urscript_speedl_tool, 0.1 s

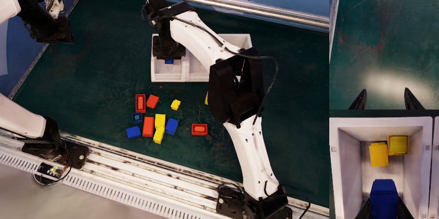R 13 614 510, 2 94 33, 100 -2 -2, 31. L -331 545 518, 2 94 33, 100 -1 -3, 52. Camera 699, -1 90 44, 100 1 0

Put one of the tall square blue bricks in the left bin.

speedl(in_tool([-0.015, 0.001, 0.048, 0.00, 0.00, 0.00]), a=5) # right
rq_move(255) # right
speedl(in_tool([0.000, 0.000, 0.000, 0.00, 0.00, 0.00]), a=5) # left
rq_move(119) # left
